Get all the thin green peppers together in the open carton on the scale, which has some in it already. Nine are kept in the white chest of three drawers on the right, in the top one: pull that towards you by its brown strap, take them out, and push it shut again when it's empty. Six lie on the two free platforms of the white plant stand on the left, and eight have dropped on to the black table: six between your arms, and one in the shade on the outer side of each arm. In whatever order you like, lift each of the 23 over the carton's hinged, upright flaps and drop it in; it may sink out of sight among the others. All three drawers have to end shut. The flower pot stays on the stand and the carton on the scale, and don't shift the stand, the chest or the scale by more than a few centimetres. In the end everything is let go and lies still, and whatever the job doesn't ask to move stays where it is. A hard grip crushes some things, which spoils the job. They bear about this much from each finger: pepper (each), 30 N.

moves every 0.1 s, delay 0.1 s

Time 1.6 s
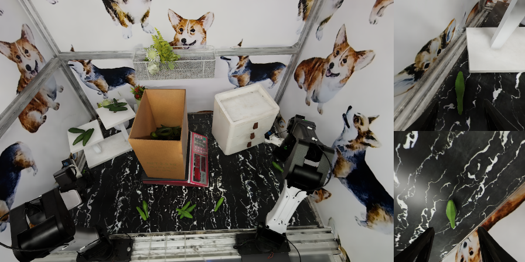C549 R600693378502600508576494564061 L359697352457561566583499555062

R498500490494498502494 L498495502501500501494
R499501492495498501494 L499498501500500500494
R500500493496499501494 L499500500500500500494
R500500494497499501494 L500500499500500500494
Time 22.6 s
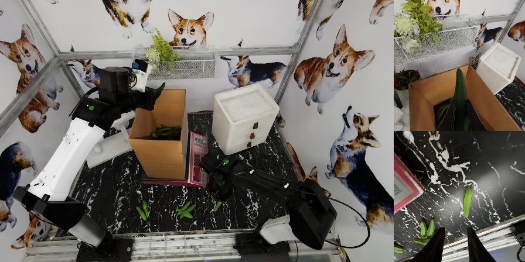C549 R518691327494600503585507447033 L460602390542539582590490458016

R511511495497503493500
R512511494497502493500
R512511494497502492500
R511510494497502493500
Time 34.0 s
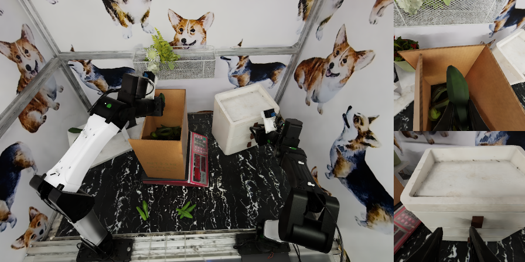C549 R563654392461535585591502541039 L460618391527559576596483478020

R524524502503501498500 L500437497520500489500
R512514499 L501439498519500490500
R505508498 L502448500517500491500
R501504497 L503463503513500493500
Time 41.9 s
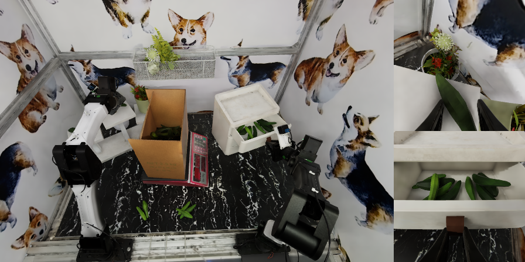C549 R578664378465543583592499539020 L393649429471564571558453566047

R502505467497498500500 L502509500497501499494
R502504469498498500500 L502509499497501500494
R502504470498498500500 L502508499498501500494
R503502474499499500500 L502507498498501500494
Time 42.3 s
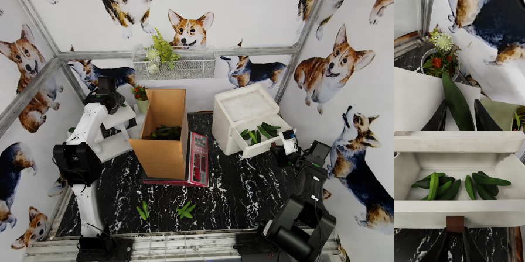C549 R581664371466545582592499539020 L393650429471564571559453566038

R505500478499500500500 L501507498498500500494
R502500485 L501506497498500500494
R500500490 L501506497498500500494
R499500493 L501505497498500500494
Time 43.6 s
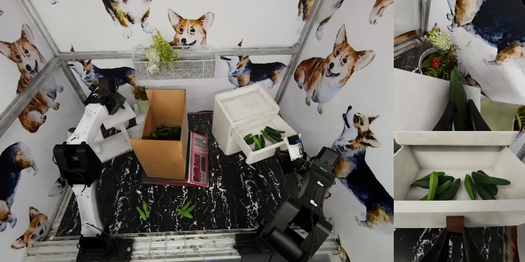C549 R584664365467547582593498538020 L393651430472564572559452565022

R497500500 L500502497
R497500500 L500502497
R497500500 L500502497
R497500500 L500502498
R498500500 L500502498
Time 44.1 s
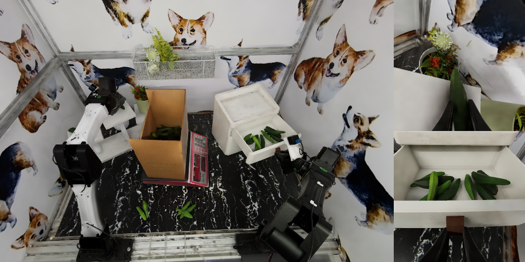C549 R584664365467547582593498538020 L393651429472564572559453565022

R498500500 L500502498
R498500500 L500502499
R498500500 L500502499
R498500500 L500502499
R498500500
R498500500 L500502499
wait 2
R499500500500500501520 L500495491498500499500
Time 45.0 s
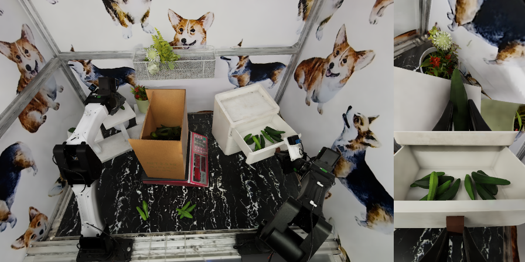C549 R584664365467547582593498538020 L393651429473565571559453565022

R499500500500500501520 L501488483
R499506487493500500512 L507469474500501497500
R501514475485501499500 L513450467503503495500
R507501472479500492500 L521428466511505492500
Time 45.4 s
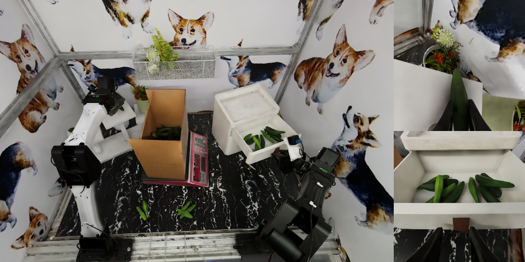C549 R582663363464545581592502540039 L394650425474568568559455568022

R515484476475499485500 L528405472521506490500
R521468493476494475500 L537383480532509490500
R523468505475490470500 L542369484539511490500
R520478523477483464500 L547368484540515494500
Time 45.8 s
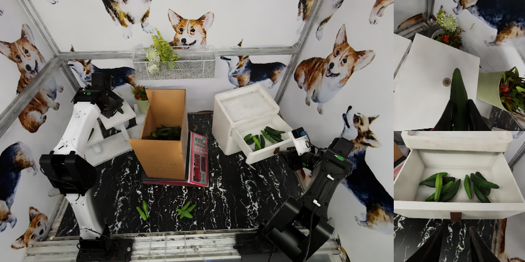C549 R587651362470560574591494542039 L402640412484573567559453565022

R519485536478477459500 L549372482540518498500
R517499543480473456495 L558384481537526508500
R518509545481471453495 L564392478536532516500
R516520535482474458500 L571403476536537523500
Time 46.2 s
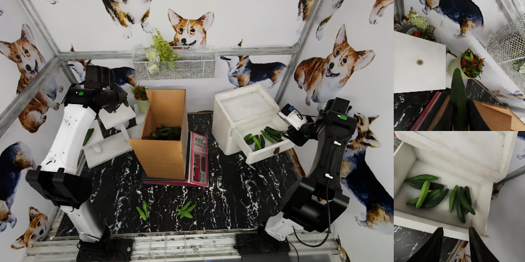C549 R588641378477576561570469565036 L419621405499562578570445544022

R516524527483477463500 L575412474536540527500
R515522517486484473500 L575425474534540526500
R512518513490489480500 L574434476533538524500
R511513505492494486500 L565445481530532516500
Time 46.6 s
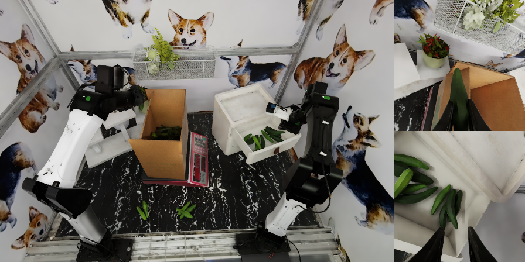C549 R588645390487586550542460581035 L443614396520558579593463504022

R510510500494497489500 L556451485526527510500
R510507499495499491500 L541451491524519503500
R510507499495500492500 L532447496523513497500
R509507499495500492500 L520445503522507494500
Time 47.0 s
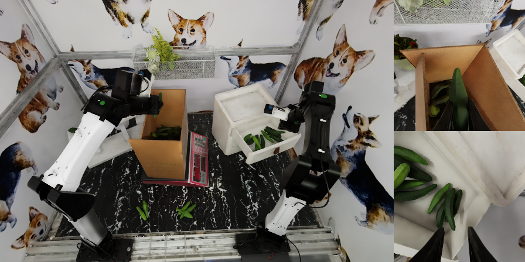C549 R588646391489587548537459583035 L460616389533560573595479475022

R509507499495500493500 L513445507522504492500
R508507499496500494500 L508444510522502490500
R507506499496500496500 L507443510522501490500
R505504499498500497500 L507443510522501489500
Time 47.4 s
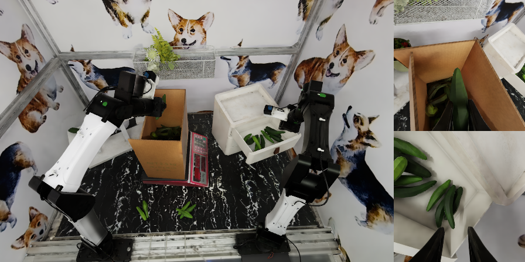C549 R590647391493589545535460585035 L462617387534561572594481471022

R502501499 L507443511522501489500
L507444511521500489500
L506446509520500490500
L505450508519500490500
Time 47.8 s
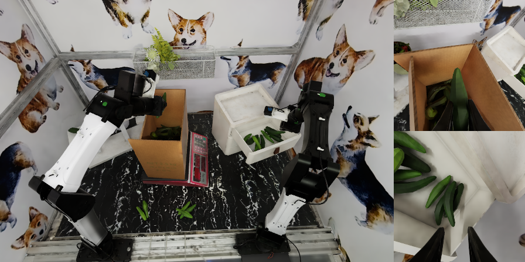C549 R591648391495590544534460585035 L463615388535558573593481470022

L505455507517500491500
L505465508513500493500
L505478509509500495500
L505489510506500497500
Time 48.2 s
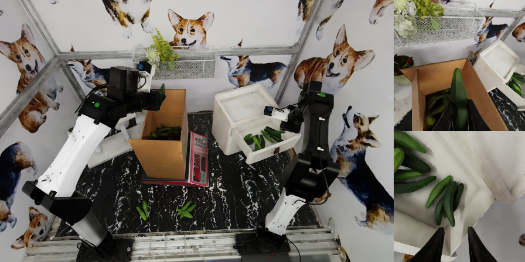C549 R591648391495590544534460585035 L463604388539547579592480467022

L504497509503500498500
L503502507
R499498500 L503506505
R499498501 L502508504
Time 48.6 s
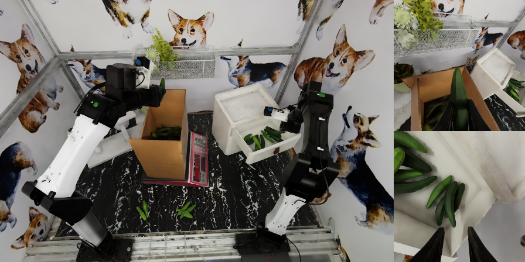C549 R591648391495590543534461586035 L464600390540541582592479466022

R499498501 L502510504
R499497501 L501510503
R499497500 L501508502
R500498500 L500504500
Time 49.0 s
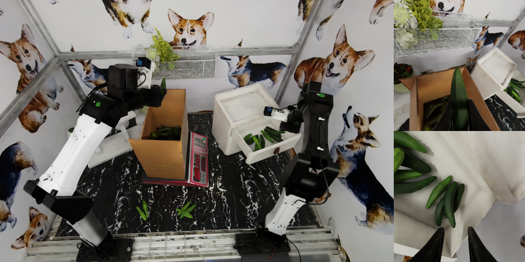C549 R591648391495590543534461585035 L464602391540542582592479466022

R500498500
hold
hold
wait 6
R498505494493501502500 L499500499500500501519
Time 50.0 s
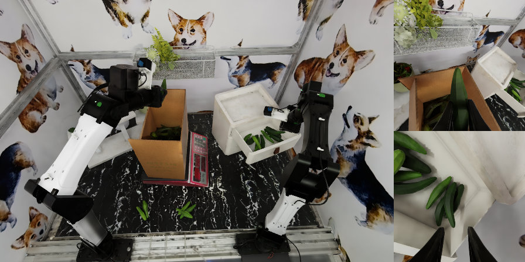C549 R590648391495590544534460585035 L464603391540543581592479466022

R496510489487501504500 L499499499500500501519
R496514491482501505500 L487503498497499502512
R497523494479501506500 L474507497495497504500
R500534502480501505500 L454506496493494505500
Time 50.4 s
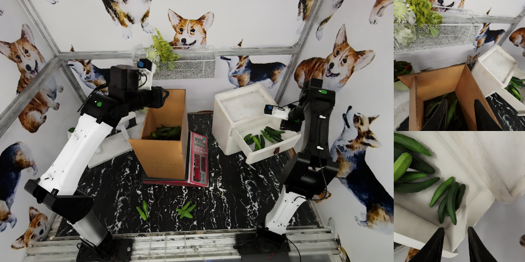C549 R590647391492592538534467588035 L463605390539546580592479467040

R502538507482502504500 L435503497493491506500
R503539510488502502500 L422502494493489507500
R504538512494502500500 L417500490494489507500
R502534504494502500500 L419508487492492510500
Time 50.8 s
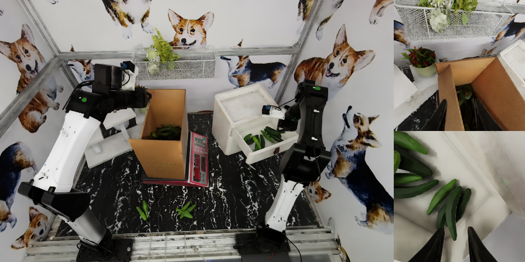C549 R590655394489595528535478591035 L443609392527555579596481481040

R501528500494502500500 L423517486490494513500
R501514499496502499500 L430530487486497515495
R501511498497501499500 L434539488483500515495
R501508497497501499495 L436547490481502514494
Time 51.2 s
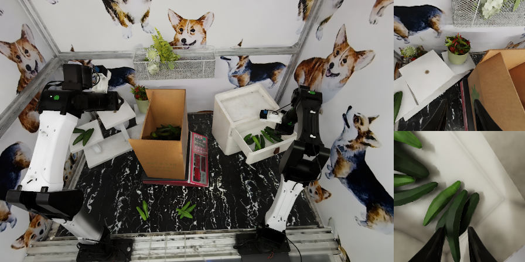C549 R590662394488596524535481592035 L416615389511566574599490494037

R501506497497501499495 L437555493479503513500
R501503497498501499494 L438559493478503510500
R501502497498501499494 L439561492478504508500
R501502497497501499494 L440559491480504505500
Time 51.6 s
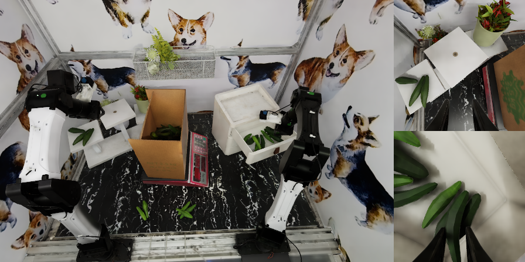C549 R590663394487596524535482592027 L394629387501580560600500498033

R501502497497501499494 L441557491481504503500
R500502498498501499494 L449550492485504501500
R500501499499501499494 L456544492487503500500
R500501500499501500494 L469533493491503499500
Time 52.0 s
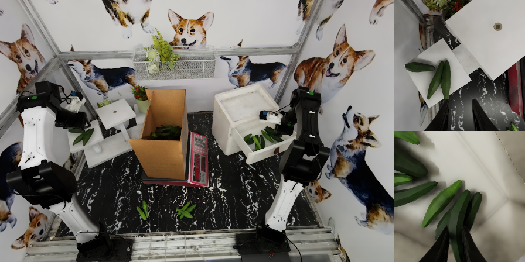C549 R590664394489597523536482592019 L373645384498589545600503499033

R500501500499501500494 L478526493493502498500
R500501500500500500494 L490517495495502497500
R501501500500500500494 L497512497496502497500
R500501500500500500495 L501509498497502498500
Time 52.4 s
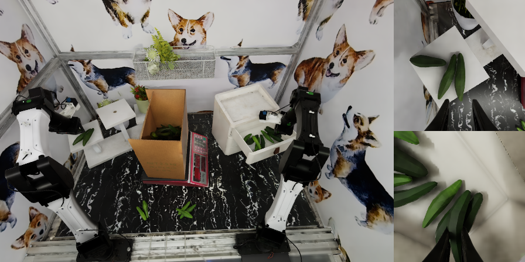C549 R590664394489597523536482592015 L365651383498591541600502499033

R500501500500500500495 L502507498497501498500
R500501500500500500507 L502505497498501498500
L502505498498501498500
L501505498
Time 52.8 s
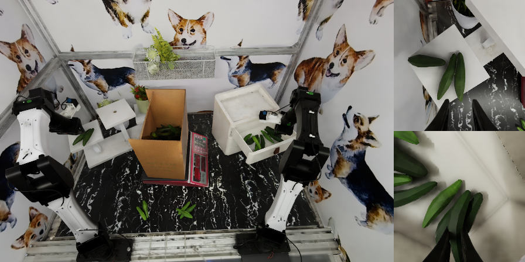C549 R590664394489597523536482592015 L366652383499592540600502499033

L501505498
L500503498
hold
hold
